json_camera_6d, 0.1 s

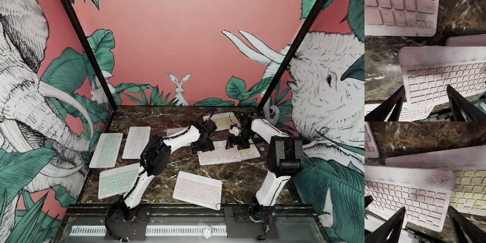R 304 159 913, -27 65 71, 96 9 28, 80. L 127 178 901, 23 59 77, 96 -26 -9, 78. Camera 869, 1 -64 -77
{"right": {"position": [0.304, 0.159, 0.913], "rotation": [-0.116, -0.755, 0.645, 0.956, 0.093, 0.280], "gripper": 0.080}, "left": {"position": [0.127, 0.178, 0.901], "rotation": [-0.148, -0.762, 0.630, 0.963, -0.257, -0.086], "gripper": 0.078}}

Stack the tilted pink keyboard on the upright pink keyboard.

{"right": {"position": [0.252, 0.138, 0.919], "rotation": [-0.106, -0.764, 0.637, 0.913, 0.180, 0.367], "gripper": 0.080}, "left": {"position": [0.122, 0.153, 0.891], "rotation": [-0.079, -0.772, 0.630, 0.938, -0.271, -0.215], "gripper": 0.078}}
